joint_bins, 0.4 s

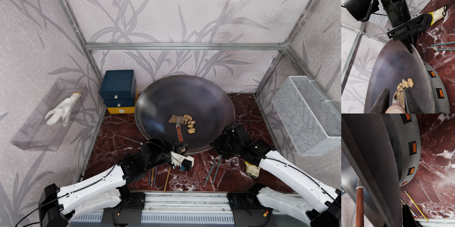R joints 34 59 44 -37 -8 94, 227 -128 161, 44 45 -78, -70 -37 -61, 6. L joints -56 51 37 -3 1 63, 177 15 254, 49 -81 -31, -53 0 -85, 19. Camera -117 70 881, 60 1 -80, 1 -100 -1

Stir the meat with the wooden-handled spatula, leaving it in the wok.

127 129 128 128 127 127 0 147 146 143 125 142 137 0
